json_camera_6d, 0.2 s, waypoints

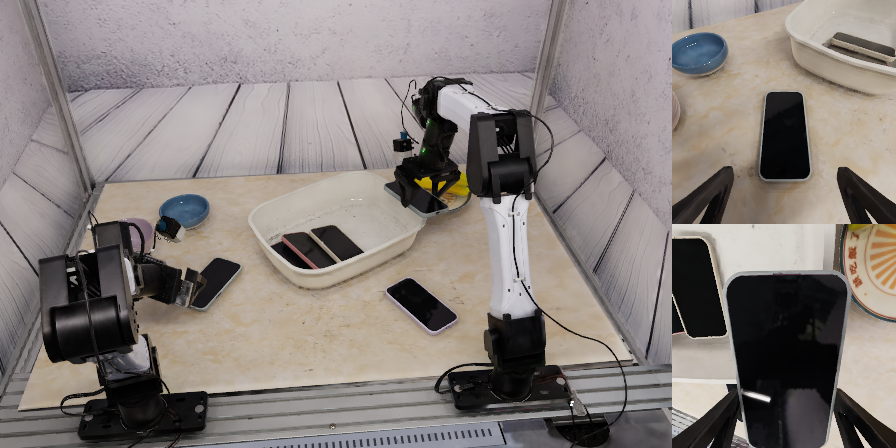R 183 -58 1278, -14 78 61, 86 -22 47, 75. L -300 102 1155, 36 2 93, 90 24 -36, 86. Camera 865, -1 -80 -60
{"right": {"position": [0.183, -0.058, 1.278], "rotation": [-0.496, -0.591, 0.636, 0.857, -0.216, 0.467], "gripper": 0.075}, "left": {"position": [-0.300, 0.102, 1.155], "rotation": [0.234, -0.970, -0.069, 0.902, 0.243, -0.357], "gripper": 0.086}}

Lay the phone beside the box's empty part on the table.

{"right": {"position": [0.255, -0.062, 1.259], "rotation": [-0.553, -0.601, 0.577, 0.827, -0.310, 0.470], "gripper": 0.035}, "left": {"position": [-0.300, 0.102, 1.155], "rotation": [0.234, -0.970, -0.069, 0.902, 0.243, -0.357], "gripper": 0.087}}
